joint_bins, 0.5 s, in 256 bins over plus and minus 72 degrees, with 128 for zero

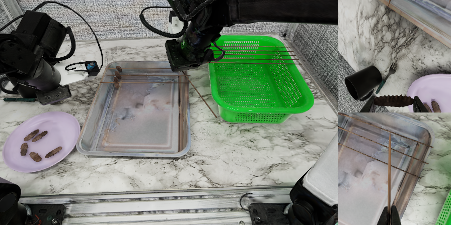R joints 37 96 78 -41 2 16, 345 -56 154, 43 27 -86, 35 -93 -11, 2. L joints -20 71 47 -37 -25 51, 300 267 126, 56 23 -79, -72 -34 -61, 43. Camera -124 -39 500, 66 2 -75, 0 -100 -2

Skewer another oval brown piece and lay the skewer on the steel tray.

130 145 145 123 103 104 0 137 121 105 175 147 161 117
